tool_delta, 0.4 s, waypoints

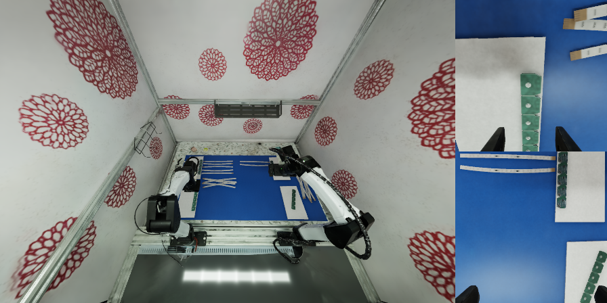R 294 645 397, -1 91 42, 100 1 0, 93. L -223 808 354, -1 100 3, 100 1 1, 42. Camera 881, 0 76 65, 100 0 0

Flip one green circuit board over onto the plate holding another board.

R500500500 L492498507499497501499
